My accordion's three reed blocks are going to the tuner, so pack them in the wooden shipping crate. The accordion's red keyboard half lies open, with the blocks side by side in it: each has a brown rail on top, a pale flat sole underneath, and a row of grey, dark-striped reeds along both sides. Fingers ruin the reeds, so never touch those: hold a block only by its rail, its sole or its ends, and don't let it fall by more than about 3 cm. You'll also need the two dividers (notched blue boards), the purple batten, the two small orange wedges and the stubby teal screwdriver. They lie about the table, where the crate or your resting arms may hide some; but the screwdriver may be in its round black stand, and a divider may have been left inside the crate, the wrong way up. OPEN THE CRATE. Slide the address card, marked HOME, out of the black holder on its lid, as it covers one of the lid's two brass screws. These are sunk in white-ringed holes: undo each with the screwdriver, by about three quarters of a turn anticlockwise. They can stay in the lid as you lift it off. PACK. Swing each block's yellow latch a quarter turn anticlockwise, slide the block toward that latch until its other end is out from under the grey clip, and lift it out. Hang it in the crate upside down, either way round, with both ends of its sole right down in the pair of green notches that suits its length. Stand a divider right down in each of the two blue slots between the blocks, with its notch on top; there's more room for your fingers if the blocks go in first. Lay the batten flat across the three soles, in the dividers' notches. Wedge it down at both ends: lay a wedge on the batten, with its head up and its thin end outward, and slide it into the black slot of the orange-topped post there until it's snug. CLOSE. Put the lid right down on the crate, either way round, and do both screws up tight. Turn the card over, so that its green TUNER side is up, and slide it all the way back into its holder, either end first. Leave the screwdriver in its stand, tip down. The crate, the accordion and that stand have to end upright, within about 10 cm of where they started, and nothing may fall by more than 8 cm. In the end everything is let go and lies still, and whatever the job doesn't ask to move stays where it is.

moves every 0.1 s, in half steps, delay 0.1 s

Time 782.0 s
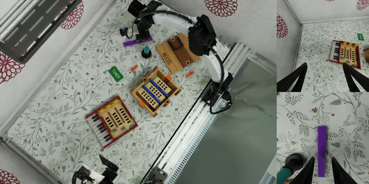C580 R501745369477597494477501597041 L455695210441562553566498575089

R508546493495500494500
R508550491495500494500
R509546489495500494500
R509540489495500494500
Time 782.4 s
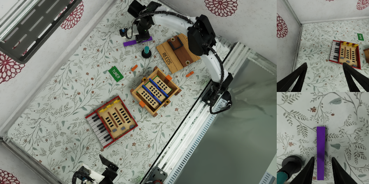C580 R501747370477597494477500597041 L455695210441562553566498575089

R508532491495500494500
R508532491495500494500
R508532491495500494500
R508530491495500494500
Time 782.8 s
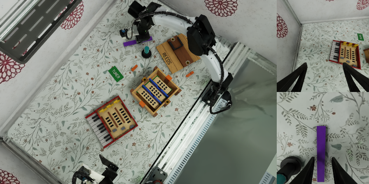C580 R501748370477597494477501597041 L455695210441562553566498575089

R508526491496500495500
R506518492
R503508495
hold
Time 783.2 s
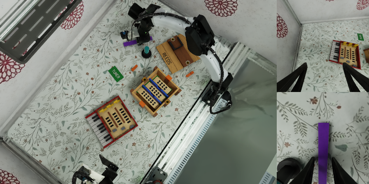C580 R502751369479598492477503597041 L455695210441562553566498575089

hold
hold
hold
R500498500500500500469
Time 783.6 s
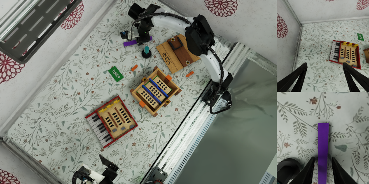C580 R502752369479597492477503597041 L455695210441562553566498575089

R500498500500500500469
R500498500500500500484
R500498500500500500490
R500498500500500500490
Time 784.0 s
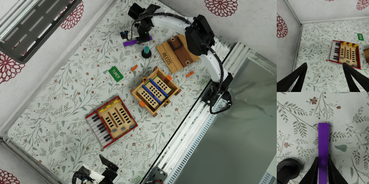C580 R502752369479597492477503597021 L455695210441562553566498575089

R500498500500500500490
R502484499
R502470499
R502434499
R499396498
R501364486503498503490
R510350468501494502490
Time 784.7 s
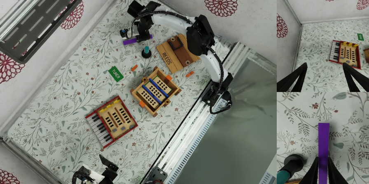C580 R501745369479598492477503597021 L455695210441562553566498575089

R526358433498488501490
R531362405500482503490
R534388389498478504490
R533418390498478504490
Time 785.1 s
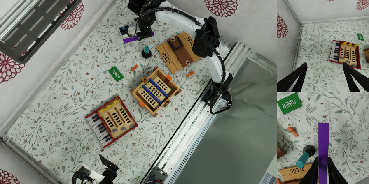C580 R504728361480597491472503596021 L455695210441562553566498575089

R530446403498480504490
R528466410498480504490
R522470412501480507490
R518468413502480511490
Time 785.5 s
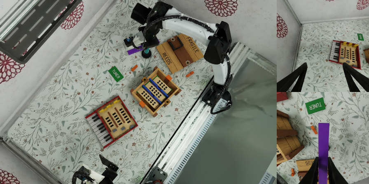C580 R509723345483598486463507593021 L455695210441562553566498575089

R515464413503480513490
R514466415502480514490
R513470417502480514490
R515474416500482513490
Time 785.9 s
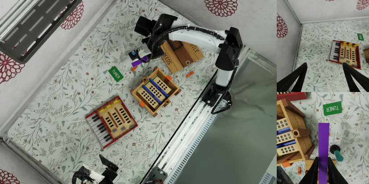C580 R513722331484597484454507588021 L454695210441562553566498575089

R514476415500482513490
R514476415500482513490
R514476415500482513490
R516476415499484511490
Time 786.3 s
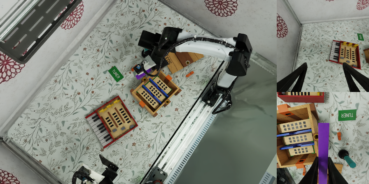C580 R517721317484597482443506582021 L454695210441562553566498575089

R516478415499486511490
R516480418499488511490
R514480425498490510490
R510480438498492510490
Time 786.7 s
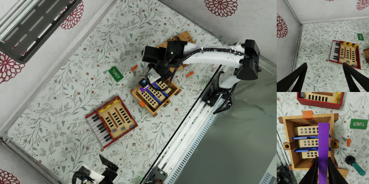C580 R520721303484597480435505576021 L454695210441562553566498575089

R507482449498494510490
R504484465498496510490
R502494477498498510490
R497500487498500510490
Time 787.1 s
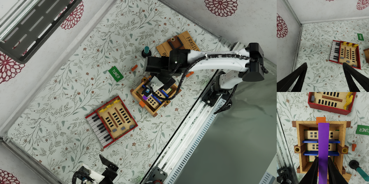C580 R522721295484596479431505573021 L454695210441562553566498575089

R495504488498502507490
R492502488499500508490
R492500488499500508490
R495500491499500508490
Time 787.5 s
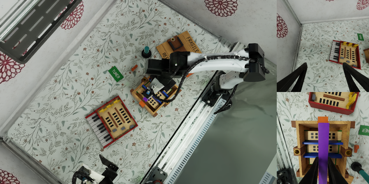C580 R522723294484596478431505572021 L454695210441562553566498575089

R495498494499500508490
R493500495499502508490
R493494495499502508490
R493490495499502508490
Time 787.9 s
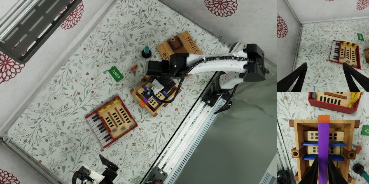C580 R523726294484596478431505572021 L454695210441562553566498575089

R492484497499500508490
R493484495499500508490
R495484497498500507490
R495484497498500507490
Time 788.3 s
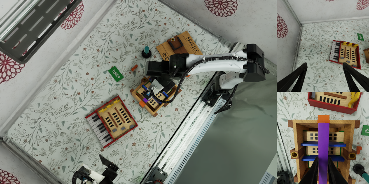C580 R522726294483596478431504572021 L454695210441562553566498575089

R496486495500500506490
R496490495
R497494497
hold
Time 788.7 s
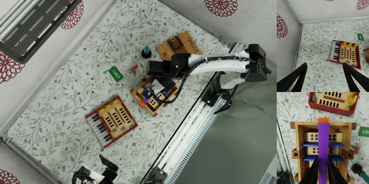C580 R522725293481596478431503572021 L454695210441562553566498575089

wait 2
R499504498
R499510498
R499514498
R502516499
R503516500
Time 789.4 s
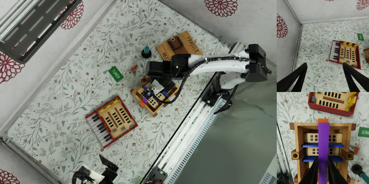C580 R521725293480596478431502572021 L454695210441562553566498575089

R501514502
R503512503
R504510505
R508510506
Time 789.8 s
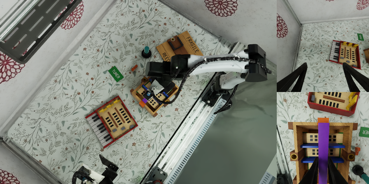C580 R522726293480596478431502573021 L454695210441562553566498575089

R509510508
R507506505
R504502505
R504502505
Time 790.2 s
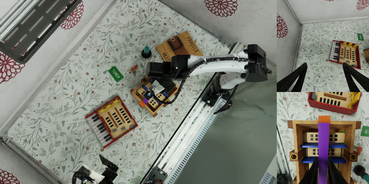C580 R522727293481596478431503573021 L454695210441562553566498575089

R504502505
R502502506
R502502506
R501502504
R503502503
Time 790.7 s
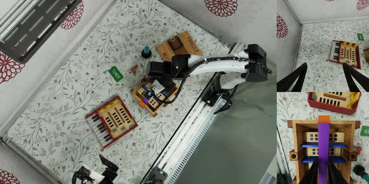C580 R522727293481596478431503572021 L454695210441562553566498575089

R501502502
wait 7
R503504503502500496490
R503508503503500495490
R501510504505500493490
R501512504506500492490
R501516504508500491490
R501516504508500491490
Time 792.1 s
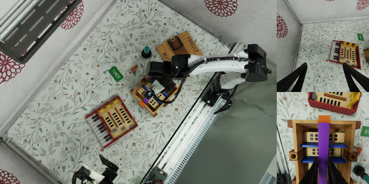C580 R522728293481596478431503572021 L454695210441562553566498575089

R500516506511502491490
R500514506511502491490
R498512507511502491490
R497508505509502492490
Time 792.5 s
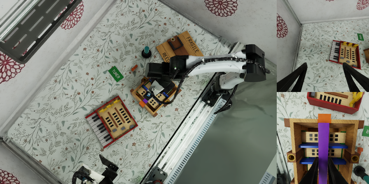C580 R522729293482596479430503572021 L454695210441562553566498575089

R497506503509502492490
R496504501508502493490
R496504501506504495490
R496502501506504495490
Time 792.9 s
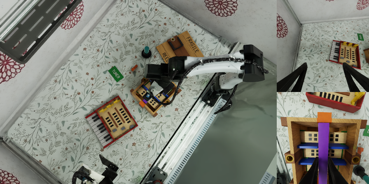C580 R522730294484597481430502571021 L454695210441562553566498575089

R496502501505504496490
R496500501505504496490
R496500501503504495490
hold
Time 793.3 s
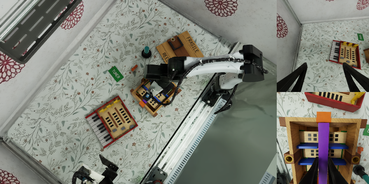C580 R522730294485597482431502572021 L454695210441562553566498575089

hold
hold
hold
hold
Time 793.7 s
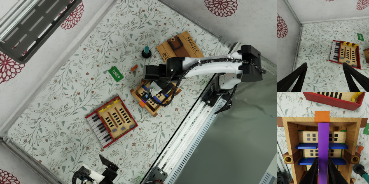C580 R522730294486598484432503573021 L454695210441562553566498575089

hold
R499502498
R500504497
R500506497
R502508496
R503512497
R503514497
R503518497
R504522499
R504524499
R504524499
R503524497
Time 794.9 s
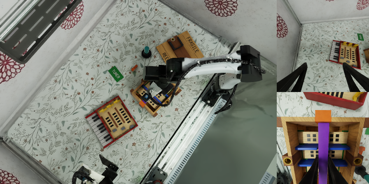C580 R522731294487598484432503573021 L454695210441562553566498575089

R504522499
R504520499
R503516500
R503514500
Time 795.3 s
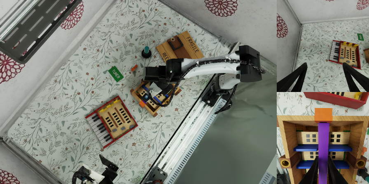C580 R522732293487598484432503573021 L454695210441562553566498575089

R503514500
R504514499
R503510500
R502506499
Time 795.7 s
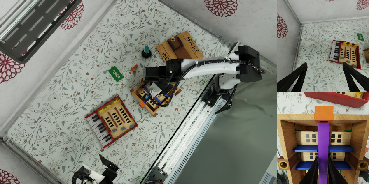C580 R522734293487598484432503573021 L454695210441562553566498575089

hold
hold
hold
hold
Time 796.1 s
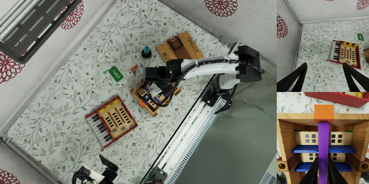C580 R522734293487598484432503573021 L454695210441562553566498575089

R500502500
R497502500
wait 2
R499500498500498500515
R497500500500498500515
R497500500500498500511
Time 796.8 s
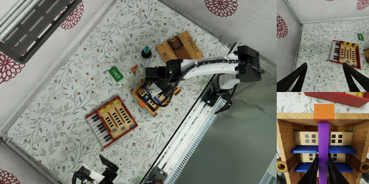C580 R522735293487598484432503573029 L454695210441562553566498575089

hold
R497496500
R497496500
R497478500
R499460498
R491430508
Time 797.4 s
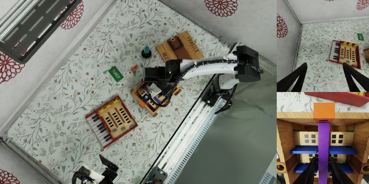C580 R522734293488598484432503573035 L454695210441562553566498575089

R489408515
R479416534505498496500
R476438552507498489500
R475466563507496484500
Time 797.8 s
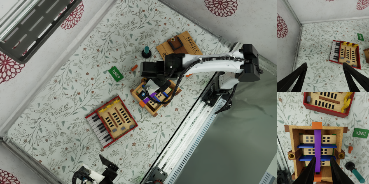C580 R516721296483597484431499572035 L454695210441562553566498575089

R476486571509496479500
R474492575510494481500
R473492573511494482500
R475512569510492484500
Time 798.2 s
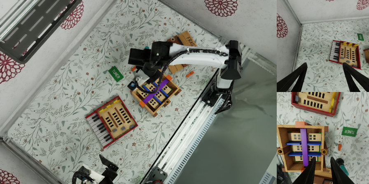C580 R506717306488598487430501571035 L454695210441562553566498575089

R478530566510492484500
R481544564510494484500
R481556558510494487500
R483564554509496489500
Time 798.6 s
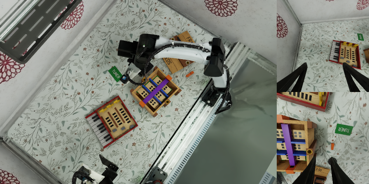C580 R500722316493599490428502569035 L454695210441562553566498575089

R482566550509496492500
R483544538509496495500
R483538536509498498500
R485534531508498501500
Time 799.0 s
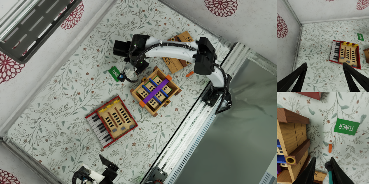C580 R497733321499600492427505568035 L454695210441562553566498575089

R485536531507498499500
R489538530506500498500
R493536529506500498500
R495522525
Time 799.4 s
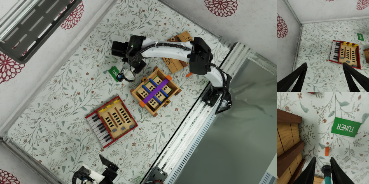C580 R495738323499600493426504567035 L454695210441562553566498575089

R498516523
R501520520
R503524519503500495500
R506530519503500492500
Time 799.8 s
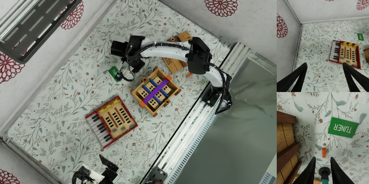C580 R493740325497600494426501567035 L454695210441562553566498575089

R506528519505500493500
R503516519505502496500
R503504519
R506502516
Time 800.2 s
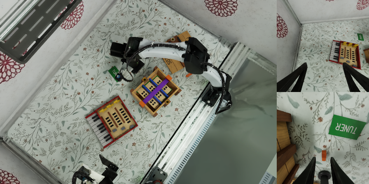C580 R493744325499600494426503567035 L454695210441562553566498575089

R506502516
R507504515
R507502515
R508502512
R505502506
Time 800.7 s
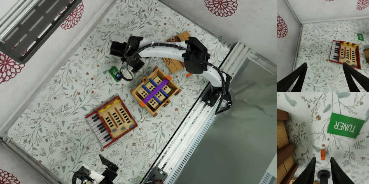C580 R493744327499600495426502567035 L454695210441562553566498575089

R504502502
hold
hold
hold
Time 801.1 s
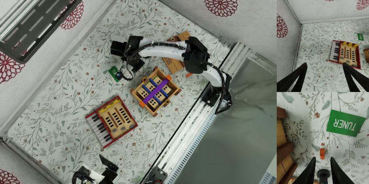C580 R493744328499600496426502568035 L454695210441562553566498575089

hold
hold
hold
hold
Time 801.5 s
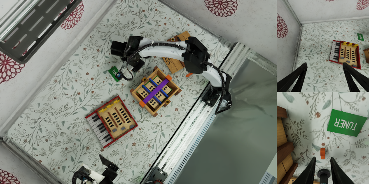C580 R493744327500600496426502568035 L454695210441562553566498575089

hold
R499510498
R500520497500496500500
R500522497
R499528496500496500495
R502530496500498500495
R502532496
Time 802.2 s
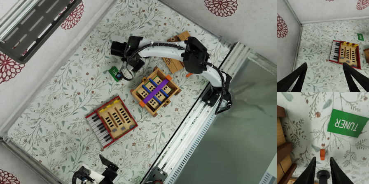C580 R493745328500600496425502567032 L454695210441562553566498575089

R502530496
R499528496
R499528496
R500524497
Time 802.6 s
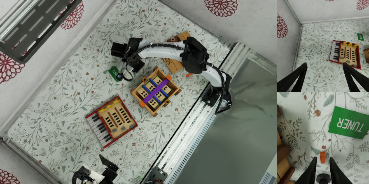C580 R493748328500600496425502567031 L454695210441562553566498575089

R500520497
R500516497
R502514496
R503512497
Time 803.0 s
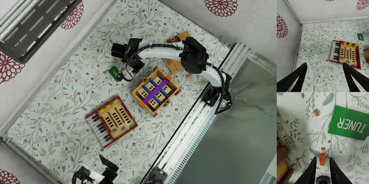C580 R493749328499600496425502567031 L454695210441562553566498575089

R503512497
R503510497
R500506497
hold
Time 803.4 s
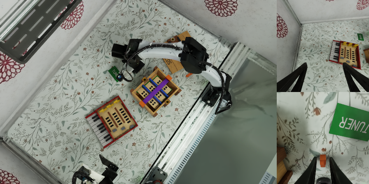C580 R494751328500600496425502567031 L454695210441562553566498575089

hold
hold
hold
hold
R502500499499498498475
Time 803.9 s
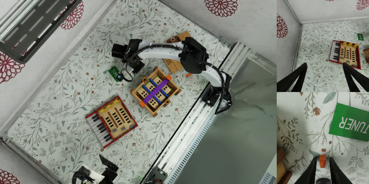C580 R493751328499600496425502567031 L454695210441562553566498575089

R502500499499498498475
R502500499499498498490
R502500499499498498494
R502498499499500498494
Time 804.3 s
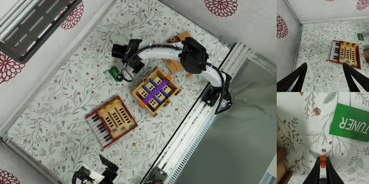C580 R493751327499600496425502566013 L454695210441562553566498575089

R502500499499500498494
R502484499
R502470499
R506438495
R509408492
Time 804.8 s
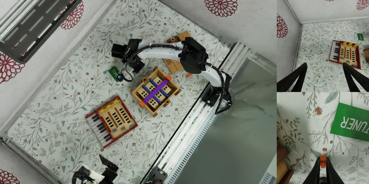C580 R494750327501600496425504566013 L454695210441562553566498575089

R526384478
R541362465501504504490
R559350449501506507490
R571352442502508509490
